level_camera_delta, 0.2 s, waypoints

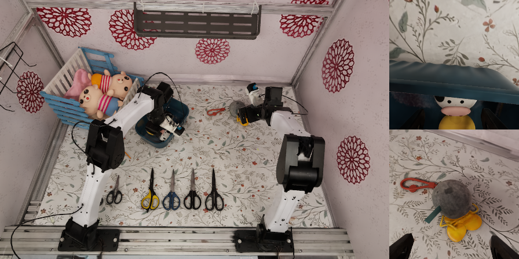R 252 808 611, -26 74 62, 93 1 37, 91. L -120 870 543, 8 100 2, -49 6 -87, 61. Camera 918, 2 85 53, 100 -2 0

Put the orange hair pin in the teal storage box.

R500500500500500500501 L475430483507502498495
